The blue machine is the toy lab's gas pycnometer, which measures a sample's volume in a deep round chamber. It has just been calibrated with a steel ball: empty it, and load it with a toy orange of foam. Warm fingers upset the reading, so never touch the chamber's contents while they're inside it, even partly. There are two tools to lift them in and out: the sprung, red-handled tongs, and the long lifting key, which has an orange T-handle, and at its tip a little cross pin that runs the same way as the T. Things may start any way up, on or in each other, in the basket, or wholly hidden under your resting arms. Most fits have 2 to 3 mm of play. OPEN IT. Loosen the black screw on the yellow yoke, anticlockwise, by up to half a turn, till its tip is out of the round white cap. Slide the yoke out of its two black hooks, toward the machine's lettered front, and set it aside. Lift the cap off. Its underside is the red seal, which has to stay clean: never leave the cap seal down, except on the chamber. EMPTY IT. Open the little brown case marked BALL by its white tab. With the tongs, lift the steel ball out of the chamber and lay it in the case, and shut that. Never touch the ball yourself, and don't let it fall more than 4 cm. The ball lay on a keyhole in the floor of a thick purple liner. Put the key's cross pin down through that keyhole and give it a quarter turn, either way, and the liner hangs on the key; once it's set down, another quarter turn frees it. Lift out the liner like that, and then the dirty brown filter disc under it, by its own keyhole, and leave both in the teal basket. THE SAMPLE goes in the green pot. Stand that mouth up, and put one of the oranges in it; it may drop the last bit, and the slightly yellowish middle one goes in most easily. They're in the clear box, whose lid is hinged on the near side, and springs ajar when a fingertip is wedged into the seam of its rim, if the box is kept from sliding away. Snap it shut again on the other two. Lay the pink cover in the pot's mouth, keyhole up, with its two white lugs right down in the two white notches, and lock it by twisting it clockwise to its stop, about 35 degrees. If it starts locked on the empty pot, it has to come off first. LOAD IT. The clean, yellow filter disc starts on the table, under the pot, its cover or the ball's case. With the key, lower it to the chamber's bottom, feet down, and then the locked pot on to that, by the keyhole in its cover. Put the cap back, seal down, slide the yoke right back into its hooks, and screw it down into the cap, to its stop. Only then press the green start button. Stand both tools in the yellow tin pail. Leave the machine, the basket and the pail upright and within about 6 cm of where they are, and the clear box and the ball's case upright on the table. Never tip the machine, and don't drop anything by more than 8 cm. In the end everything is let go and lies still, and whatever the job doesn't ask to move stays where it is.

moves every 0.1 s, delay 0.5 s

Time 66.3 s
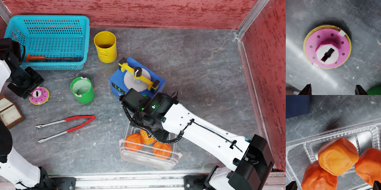C567 R516686297502600505590500456080 L405693336501600508560493579047

L491507501497495504500
L492506501498496504500
L493506500497497504500
L494507499497497504500
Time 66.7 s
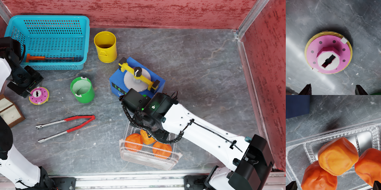C567 R516686297502600505590500456080 L403695337499600506556495583047

L494507499497497504500
L495506498497497503500
L497504499498498502500
L498501500
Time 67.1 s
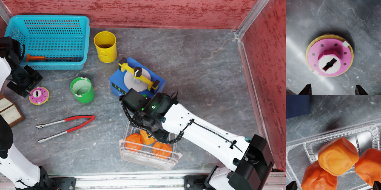C567 R516686297502600505590500456080 L402695338498600507555496584047

L500500500
hold
hold
hold
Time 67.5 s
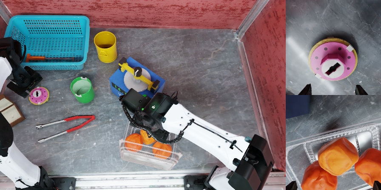C567 R516686297502600505590500456080 L401696338495600504553499585047

R499505501500500501500 L501504501501501500500
R498509503501501502500 L501507503
R498518504501501503500 L501515503502501500500
R498525504502501503500 L501523503
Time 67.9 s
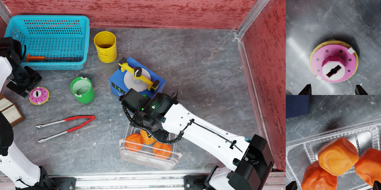C567 R516686297502600505590500456080 L401696338494600504552500585047

R498529505502501503500 L502529499
R497529506502501503500 L502531498
R496528506502501503500 L502525497499500499500
R497527505501501502500 L502519497
R499522504 L502512499
R500516503500501501500 L502508497
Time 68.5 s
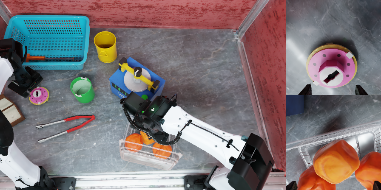C567 R517694296502600504590500456080 L400702338494600505552499585047

R499509503 L502506498
R500505503 L502506497
R501504503 L502506496
R501503502 L502506496
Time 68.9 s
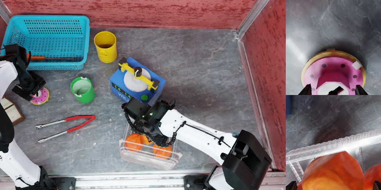C567 R517702296502600503590499456080 L401706338494600504552499585047

R501503502 L502505496
R501503502 L502502498
R502503501 L502501500500501499495
R501502501 L501500500500501499495
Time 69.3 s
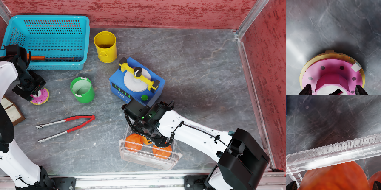C567 R517703296501600504590500456080 L401707338494600505552499585047

L502500500500501499494
L501500500500501499494
L501500500500501499494
L501500500500500500494
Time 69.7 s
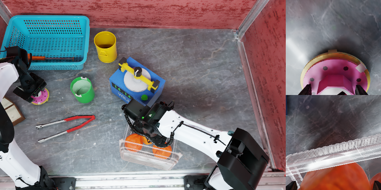C567 R517704296501600504590501456080 L401708337494600504552499585045

L501500500500500500494
L500500500500500500495
L500500500500500500495
R500499500500500500495 L500500500500500500507
